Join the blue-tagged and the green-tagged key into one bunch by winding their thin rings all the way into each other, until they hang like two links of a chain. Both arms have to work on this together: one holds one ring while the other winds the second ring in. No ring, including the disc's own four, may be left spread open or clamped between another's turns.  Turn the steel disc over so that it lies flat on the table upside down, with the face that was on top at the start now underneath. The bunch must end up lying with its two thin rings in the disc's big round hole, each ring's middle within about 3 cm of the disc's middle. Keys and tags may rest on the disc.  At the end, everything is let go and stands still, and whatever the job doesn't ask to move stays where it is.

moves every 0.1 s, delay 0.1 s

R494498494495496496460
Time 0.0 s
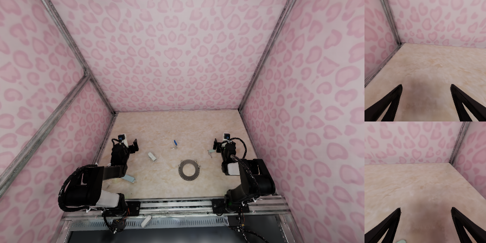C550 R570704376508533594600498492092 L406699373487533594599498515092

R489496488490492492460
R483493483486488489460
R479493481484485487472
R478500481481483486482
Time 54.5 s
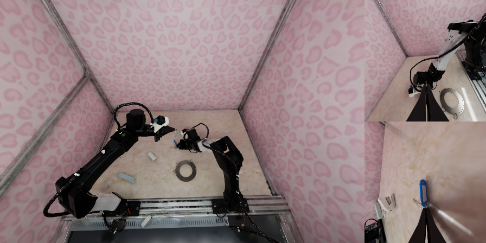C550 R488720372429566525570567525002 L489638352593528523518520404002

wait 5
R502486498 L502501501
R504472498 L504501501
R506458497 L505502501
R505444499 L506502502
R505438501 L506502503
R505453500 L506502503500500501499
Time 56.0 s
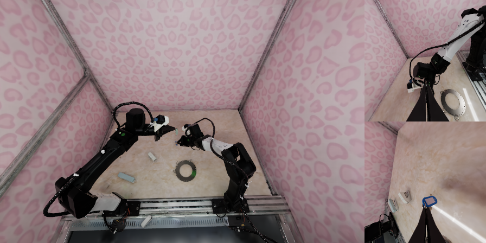C550 R493701366429563530570567525002 L490636352594527523517522404002

R512456484520512509499 L512511506498499503499
R512455486521513508499 L511511506498499503499
R514457487522514507499 L511512506498499503499
R515458487522515506499 L511514505497499503499
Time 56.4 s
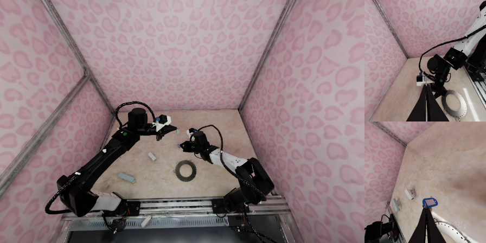C550 R497691357429552547568567530002 L492636353593527524518523404002

R516459487522515505499 L511514505497499503499
R518459487522516504499 L511513505497499503499
R520460488522518503499 L511512506498499503499
R522462487521519502499 L511513505497499503499
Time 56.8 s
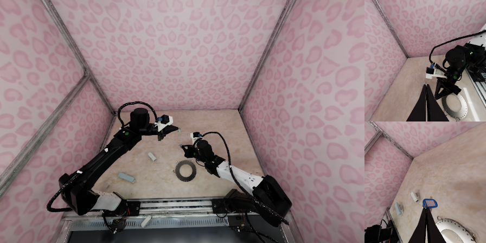C550 R500681350433538564569562536002 L494636353593528524518523404002

R523464487521520500499 L511513505497499503499
R525465487521521499499 L511514505497499503499
R527466486521522497499 L511513505497499503499
R529467486521523496499 L511514505497499503499
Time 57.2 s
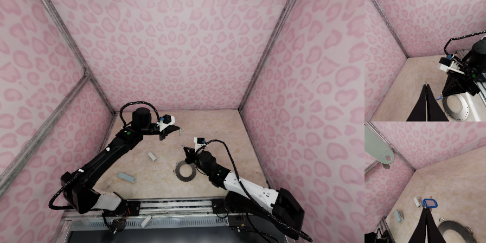C550 R503671342442522578573556539002 L496637354593529524518523404002

R528467489521524494499 L511513505497499503499
R527467492520526493499 L511514505497499503499
R522466498520527492499 L511514505497499503499
R517464503520527492499 L511514505497499503499
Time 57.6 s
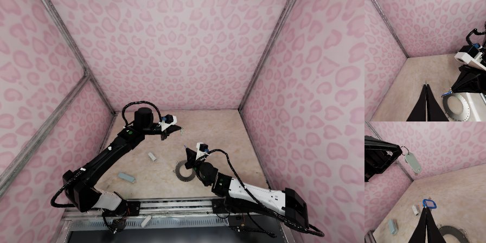C550 R506662337456507589582544537002 L498637354592530524518523404002

R510459510520527491499 L511513505497499503499
R504454513519527491499 L511513505497499502499
R501447513519525494499 L509513504497499502499
R502446510518523496499 L508513504496499502499
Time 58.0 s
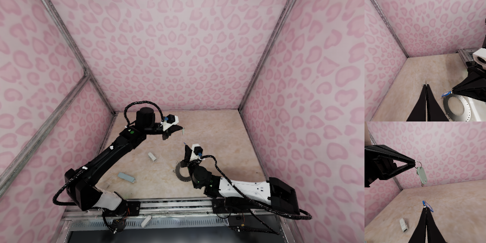C550 R503655340477495597594525524002 L499638355592530524518524404002

R505453507515519498499 L507512504497500502499
R507464509510513500499 L507512503497500502499
R509473511506508502499 L507512503497500502499
R507480513503505502499 L506512502497500502499
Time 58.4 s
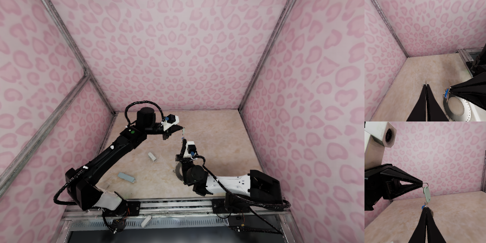C550 R502646343490484598597521513002 L500638355592531524517523404002

R504487513502503500499 L505510502497500502499
R500492511 L503506502
R497495511 L501502501
R495495511
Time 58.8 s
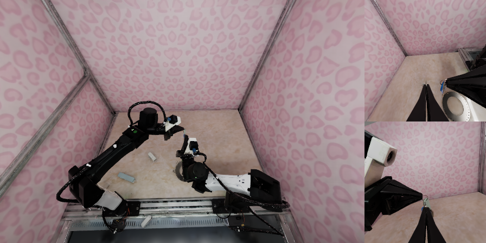C550 R504643346494483598597523510002 L501641356592533524517521404002

R494494512
R494495510
R494496507
R495497505
